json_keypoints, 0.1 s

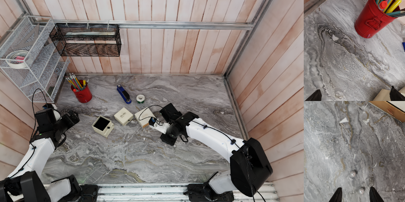R 235 -110 97, 14 25 -96, 88 -48 1, 37. L 326 377 124, 74 6 -66, 41 -82 39, 89. Camera -94 -28 887, 57 -2 -82, -1 -100 1
{"right": {"points": [218.1, -139.3, 212.3, 210.2, -96.0, 97.1, 260.7, -123.3, 97.6]}, "left": {"points": [236.4, 370.1, 204.0, 348.4, 332.1, 145.5, 303.2, 422.3, 102.9]}}

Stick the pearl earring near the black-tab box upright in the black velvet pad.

{"right": {"points": [200.4, -193.1, 200.8, 182.8, -174.2, 81.0, 227.7, -195.9, 81.4]}, "left": {"points": [236.5, 370.1, 204.0, 348.9, 331.2, 145.9, 302.7, 423.2, 102.4]}}
